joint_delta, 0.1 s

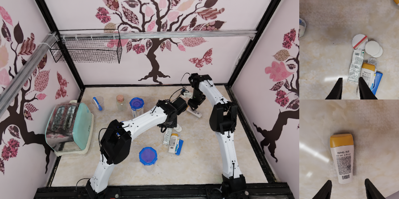R joints 9 145 137 -81 7 -36, 489 -247 64, 3 -12 -99, 70 -70 11, 54. L joints -51 122 108 -62 -15 -44, 329 -35 124, 36 -3 -93, -9 -100 -1, 28. Camera -124 55 875, 64 0 -77, -2 -100 -1

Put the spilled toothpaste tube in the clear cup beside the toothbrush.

R500500500500500500499 L467604623424593547500
